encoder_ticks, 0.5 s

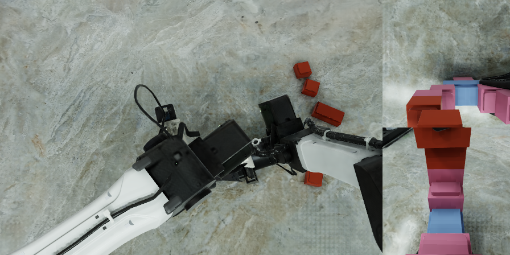R joints 19 119 54 -7 -71 -71, 272 -41 36, -22 93 -30, 97 22 -2, 31. L joints -54 109 93 -69 -14 -66, 257 22 127, 24 8 -97, 22 -98 -2, 31. Camera 152 2 742, 29 -1 -96, -4 -100 0
2270,3403,2660,1970,1240,1243,31,1438,3291,3111,1266,1884,1295,31

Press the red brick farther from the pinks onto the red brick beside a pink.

2270,3403,2660,1970,1240,1243,0,1439,3289,3096,1281,1885,1293,0
